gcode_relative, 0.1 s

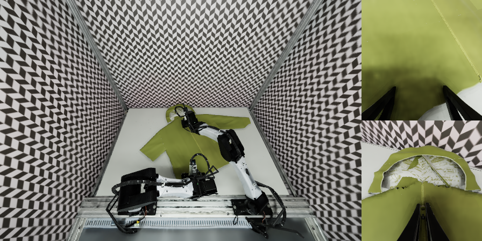R 577 42 36, 75 31 -59, 37 -93 -2, 11. L 160 0 27, 63 -3 -78, 2 -100 6, 85. Camera -41 65 797, 63 1 -78, 0 -100 -1

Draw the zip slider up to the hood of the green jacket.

T1 G91 G1 X4.8 Y2.0 Z-0.5 A0.1 B-0.4 C-0.1 S0.0
T2 G91 G1 X0.0 Y0.0 Z0.0 A0.0 B0.0 C-0.2 S85.2
